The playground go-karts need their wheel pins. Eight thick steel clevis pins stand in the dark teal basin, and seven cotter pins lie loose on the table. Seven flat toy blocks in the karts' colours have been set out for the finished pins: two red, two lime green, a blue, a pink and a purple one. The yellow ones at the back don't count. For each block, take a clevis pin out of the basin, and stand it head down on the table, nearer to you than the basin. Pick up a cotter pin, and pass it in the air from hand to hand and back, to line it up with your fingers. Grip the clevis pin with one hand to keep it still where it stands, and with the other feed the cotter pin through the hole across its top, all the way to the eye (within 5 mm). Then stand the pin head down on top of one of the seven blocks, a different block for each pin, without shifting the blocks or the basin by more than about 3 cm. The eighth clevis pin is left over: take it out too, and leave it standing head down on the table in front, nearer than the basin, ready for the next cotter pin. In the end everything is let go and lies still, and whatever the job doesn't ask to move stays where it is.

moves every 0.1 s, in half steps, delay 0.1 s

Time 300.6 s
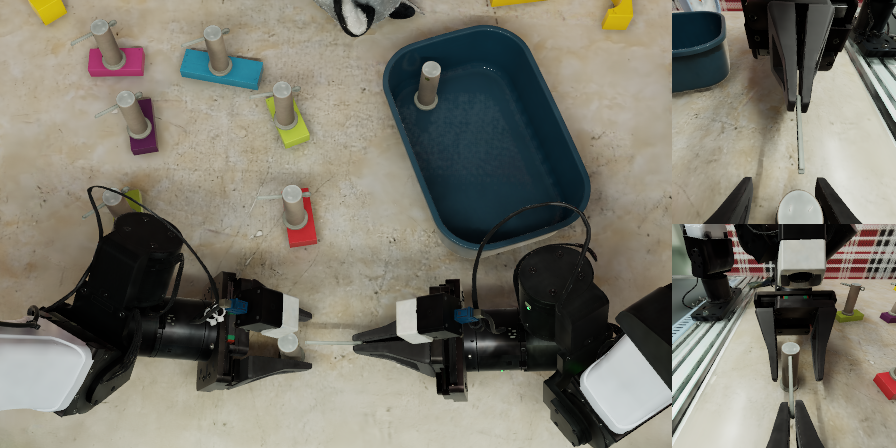C568 R507696300402519503503498600003 L494704302590543499499501400043

R504514500496502496498 L497506490
R504512500 L499504494
R504510500 L500504496
R504510500
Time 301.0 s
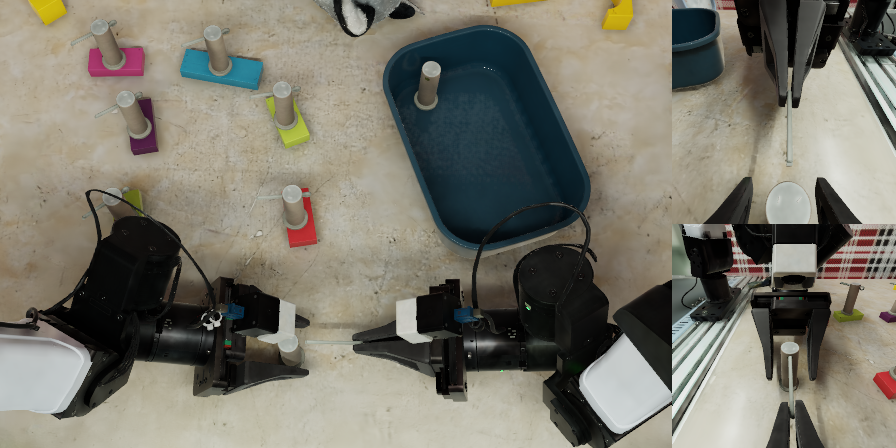C568 R507696300402519503503498600003 L494705300591542497497500400043

R504510500
R504510498
R502508498
R502504498
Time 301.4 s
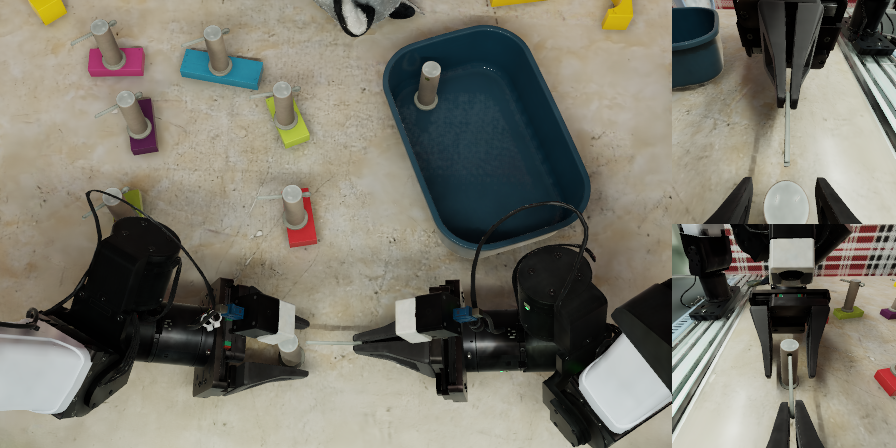C568 R507697300402520503503499600003 L494705300591542497497499400043

hold
hold
hold
hold
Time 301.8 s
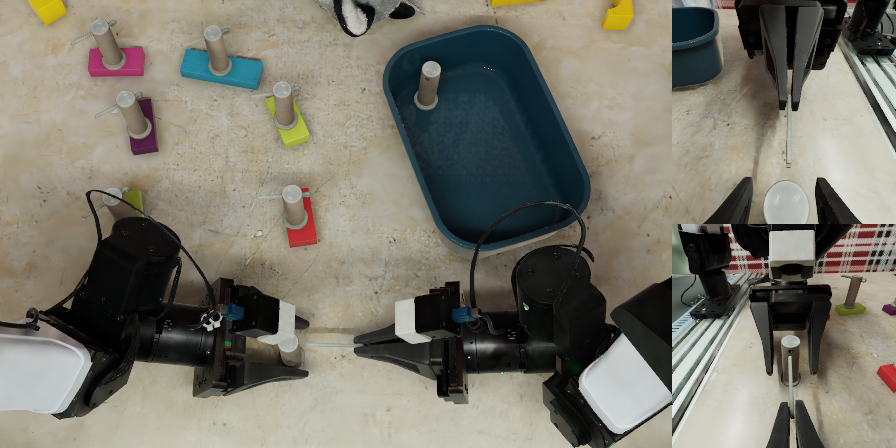C568 R507698299402521503503500600003 L494705300591542497497499400043

hold
R498498502 L500500500500500500460
R498500504 L500500500500500500460
R496500504 L500500500500500500477
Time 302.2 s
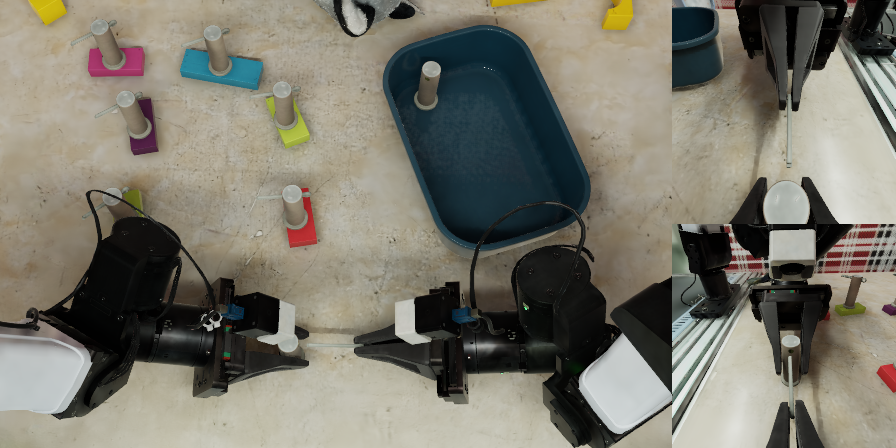C568 R507698299402521503503500600003 L494705300591542497497499400021

R496500504 L500500500500500500481
R496500504 L500500500500500500481
R496498504 L500500500500500500481
R496498504
R496498504
R497498506
R496498504
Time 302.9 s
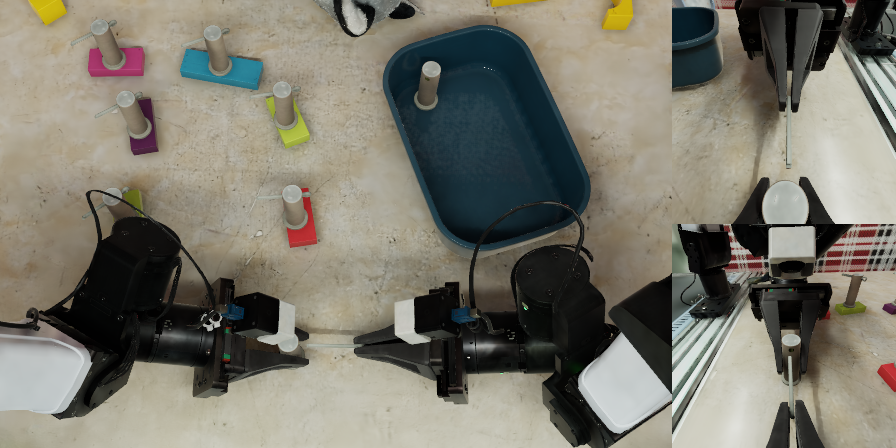C568 R507698300402522503503500600003 L494705300591542497497499400020

R498496504
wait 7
R498498500
R496498500
R494500501
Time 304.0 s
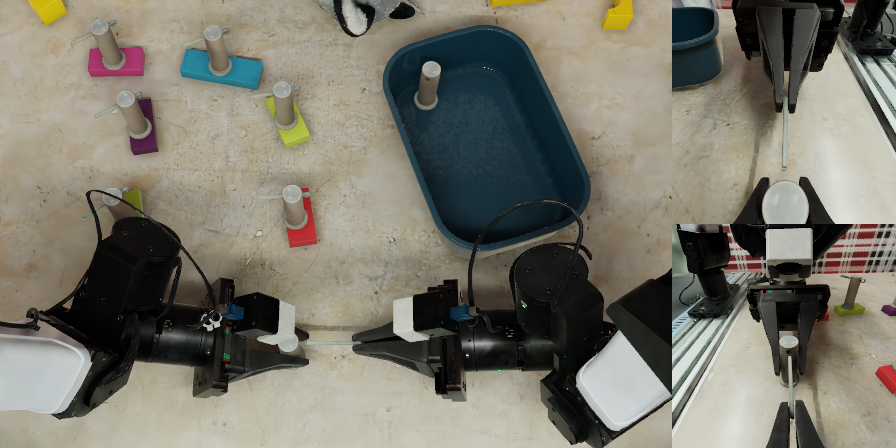C568 R507698300402521503503500600003 L494705300591542497497499400020

R494500501
R494502499
R496504498
R496504498
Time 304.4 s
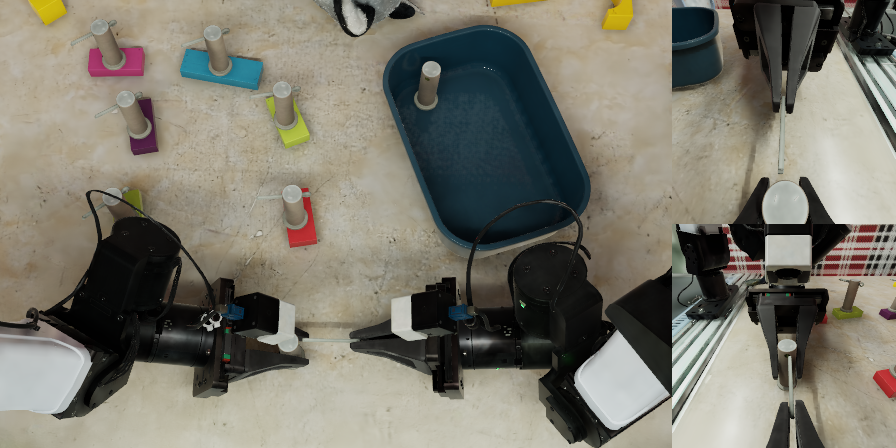C568 R506697301402520504503498600003 L494705300591542497497499400020

R496504498
R496506498
R496506498
R498504498
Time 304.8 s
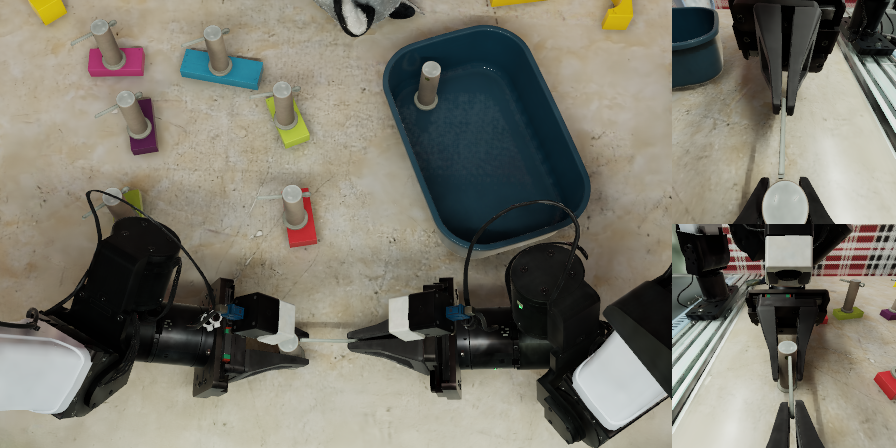C568 R505697300402521504503498600003 L494705300591542497497499400020

hold
hold
hold
hold
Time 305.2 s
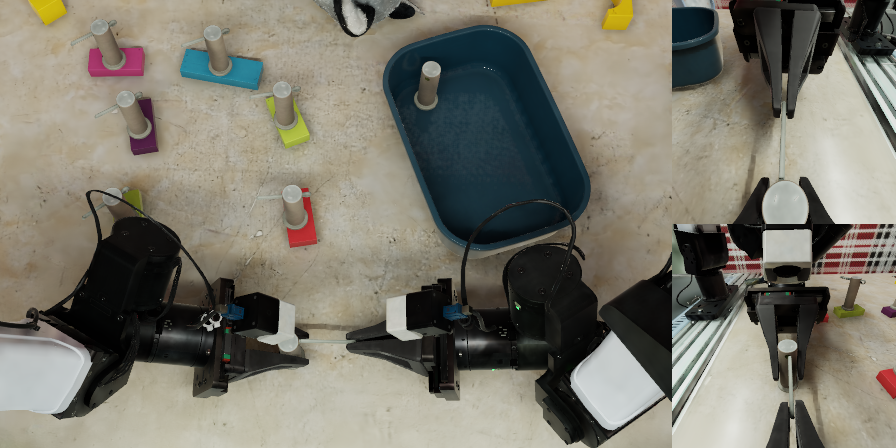C568 R505698300402521504504499600003 L494705300591542497497499400020

hold
hold
R502500496
R500500496
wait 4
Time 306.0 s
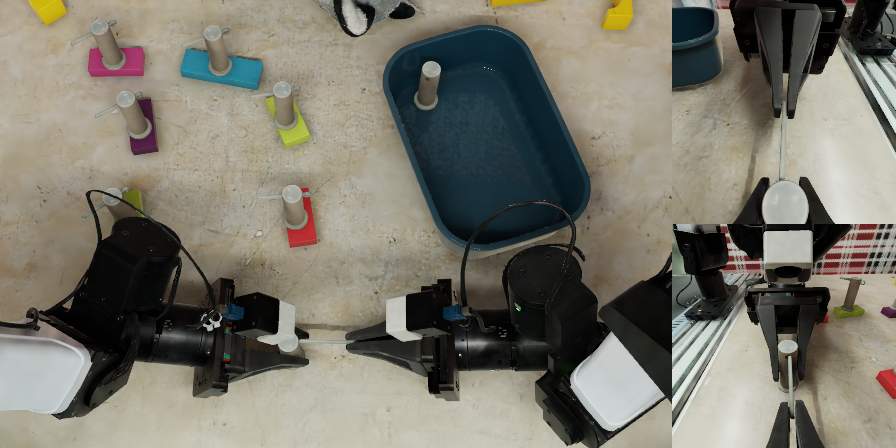C568 R505698300402521504504499600003 L494705300591542497497499400020

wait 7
R500502502
hold
R498502500
hold
hold
hold
hold
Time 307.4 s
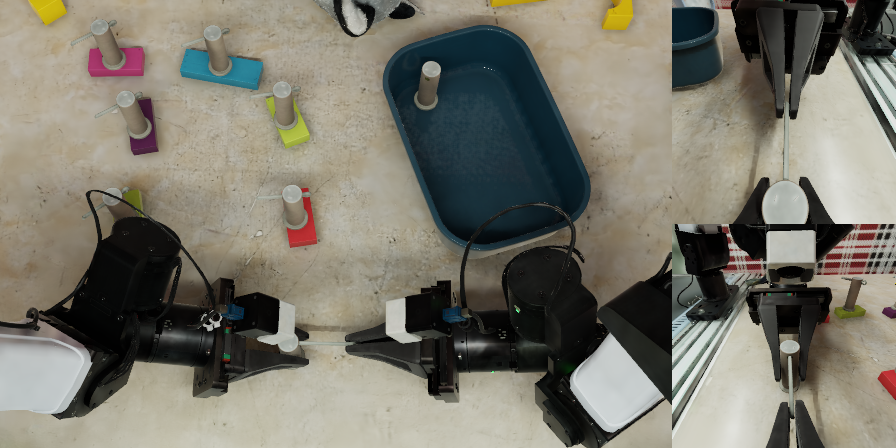C568 R505698300402521504504499600003 L494705300591542497497499400020

R500502502
hold
hold
R498500502
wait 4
R500500502
R502500502
R500500502
hold
hold
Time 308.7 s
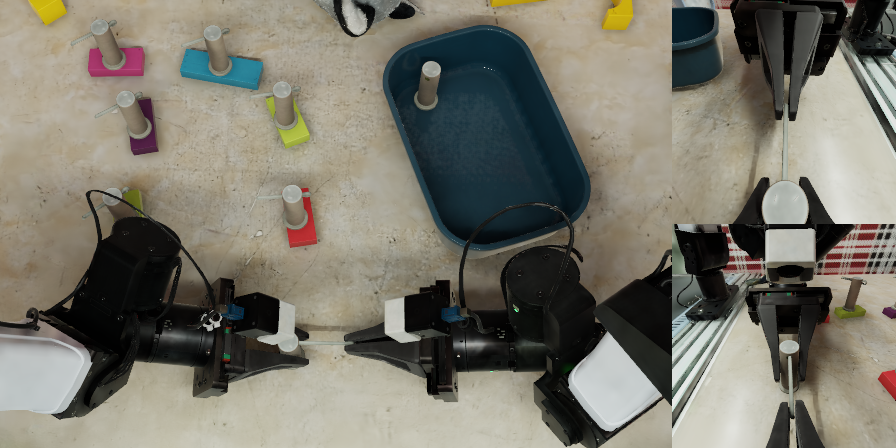C568 R505698300402521504503499600003 L494705300591542497497499400020

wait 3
R496500502500502500498
R494500502
R488500505
R482500505
R476500506
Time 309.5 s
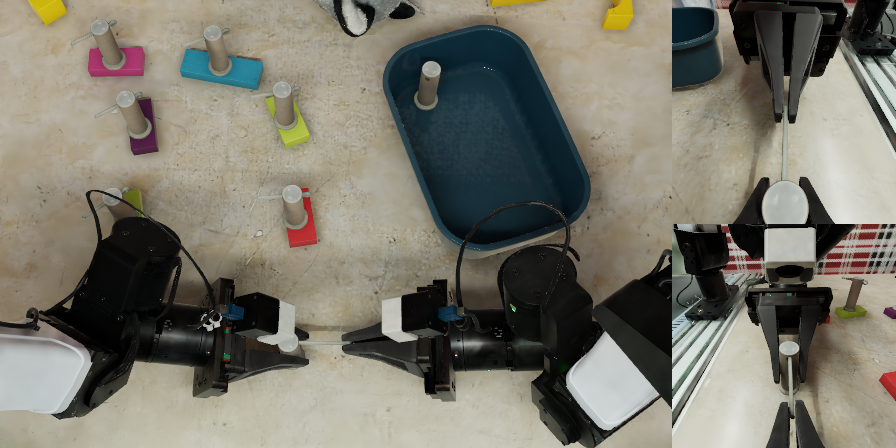C568 R504698300402521503503499600003 L494705300591542497497499400020

R474500506
R472500506
R470500506
R470498505
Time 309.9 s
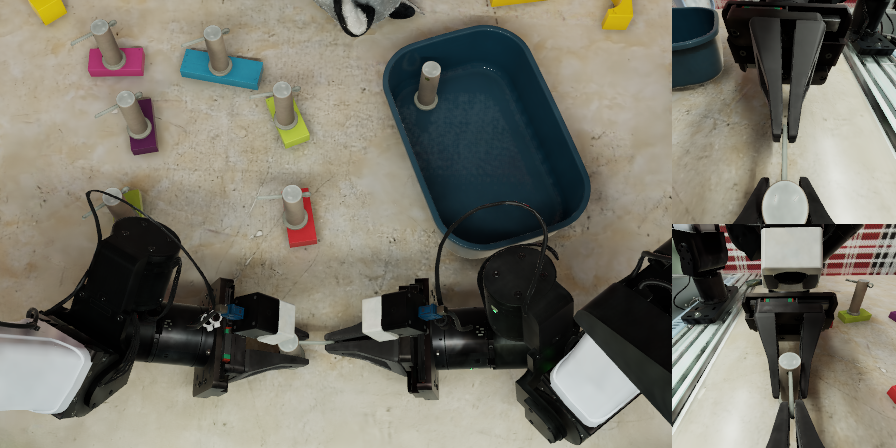C568 R500698300402521503502499600003 L494705300591542497497499400020

R472498504
R478498504
R482502503
R486500503
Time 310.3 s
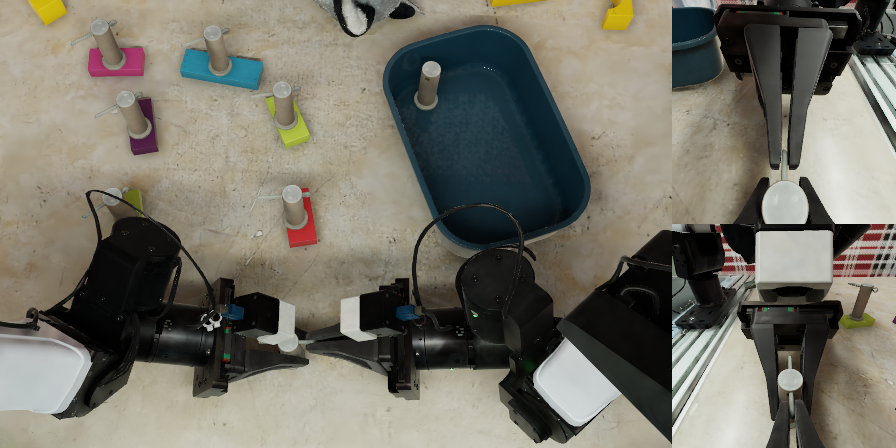C568 R495698300402521503503499600003 L494705300591542497497499400020

R488500503
R494498502
R496500502
hold
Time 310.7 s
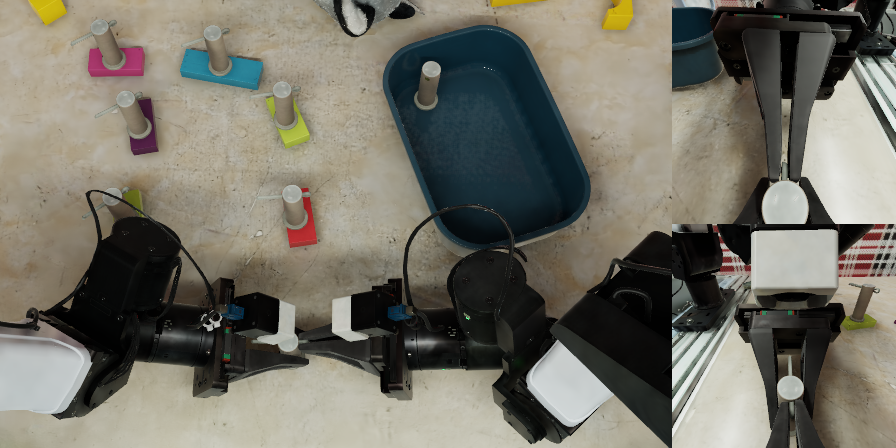C568 R494698300402521503503499600003 L494705300591542497497499400020

hold
R498500502498502502531
R498500502500500502531
R498498502500500502522
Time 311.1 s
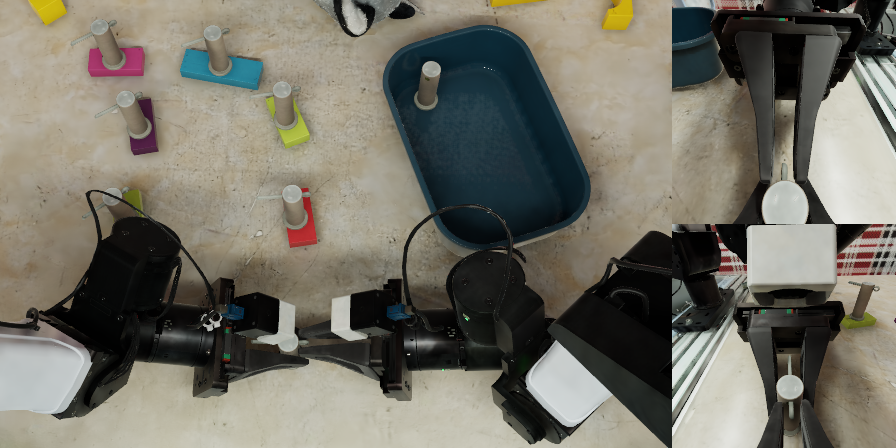C568 R494698301402522504504500600021 L494705300591542497497499400020

R498494502
R500494500
hold
R515504489498496498500
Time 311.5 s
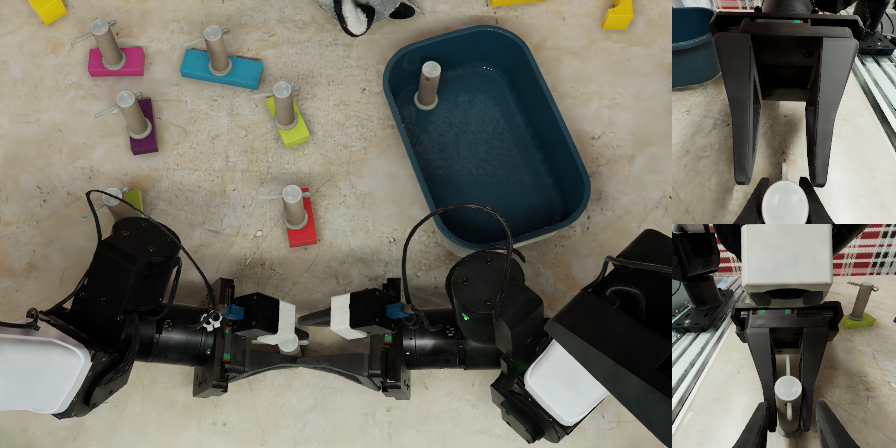C568 R494698301402521504504500600032 L494705300591542497497499400020

R528512480494490495500
R563520481481496486500
R589520486470502476500
R585466507474512478500 L495500492494500502490
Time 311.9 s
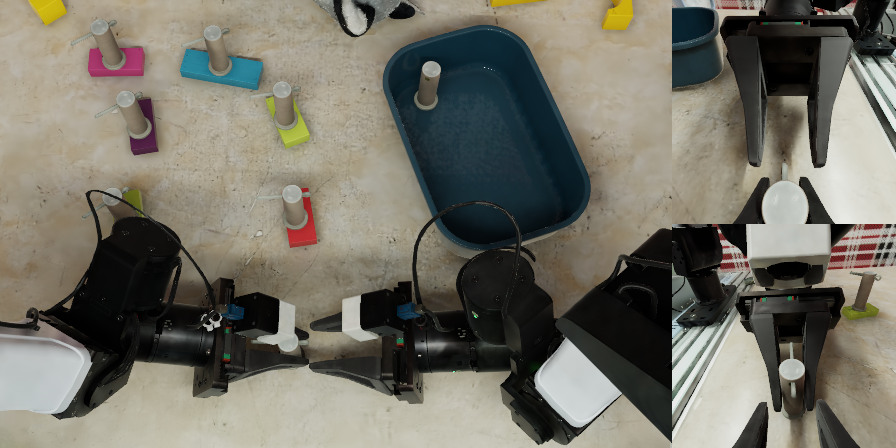C568 R499699300403524504505504600032 L494705300591542497497499400020

R568422516480518480500 L491500487488500505490
R552412540482524475500 L489478485490502505490
R548430564477532470500 L489456487492502505490
R550490588464540459500 L476438498498498500490
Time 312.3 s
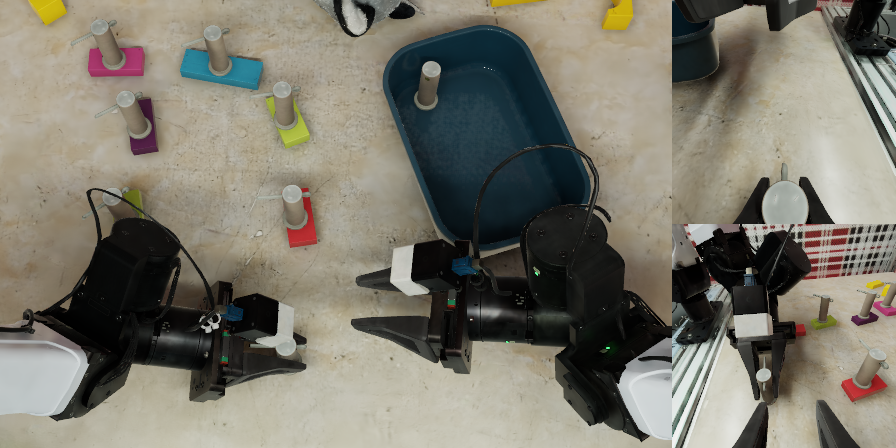C568 R507680308405526515517503599032 L493704298590544495497496400020

R554534588456544454500 L465428513506494496490
R553554584454546450500 L446442521506488496490
R553554584456546450500 L433460520504484498490
R553546586460546449500 L427476516502482498490
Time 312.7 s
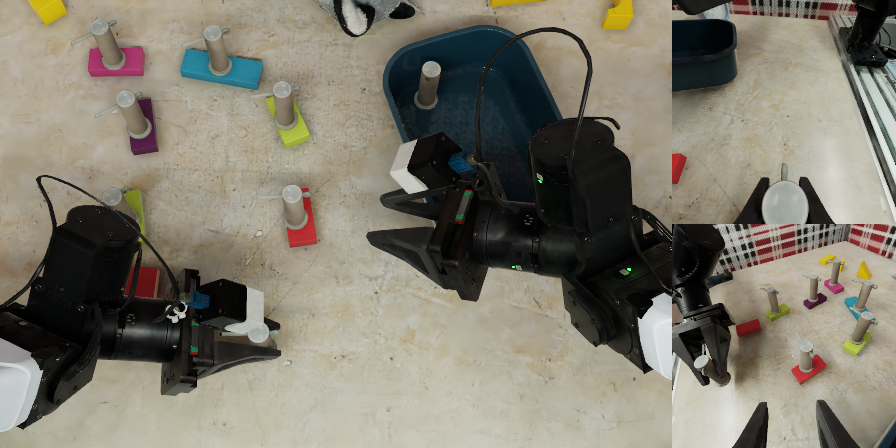C568 R512677325416545530539510592032 L486696301590544503504498400020

R555540586464548451500 L426486508500482498490
R557538584464546449500 L428494500498482498490
R559536579464544449500 L429496496498484496490
R561532583464542449500 L432494498502484496490
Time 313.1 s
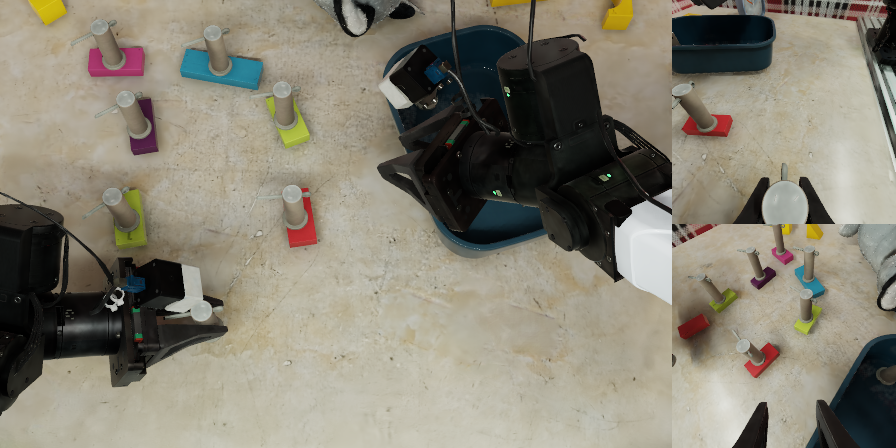C568 R517679342436565540560511579032 L473694306588544517519499402020

R563530581466540451500 L434494498502484496490
R558526593470536456500 L433492496504486496490
R553522602475532460500 L434490498504486496490
R546530594481526469500 L432488502504488496490
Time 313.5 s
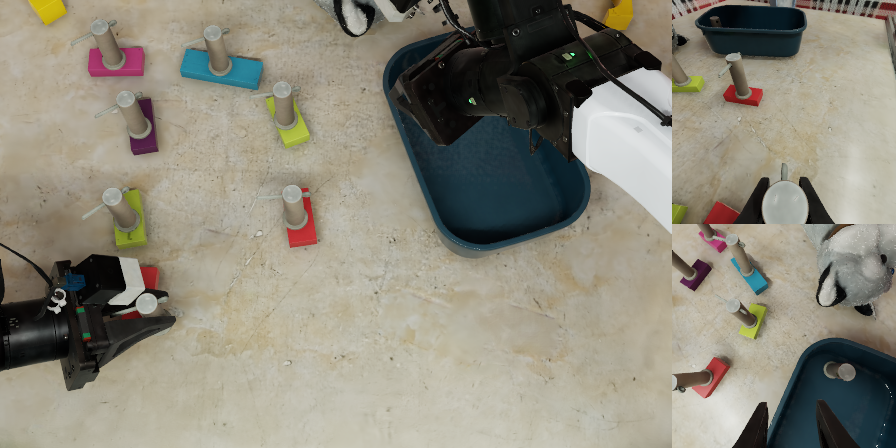C568 R521679361458580543575505566032 L460695308584545529533499406020

R541540579484520475500 L435482510506488496490
R537556529482514481500 L441480513505492494490
R530560499483508485500 L449478512505494494490
R524546480485504491500 L465480509503498494490
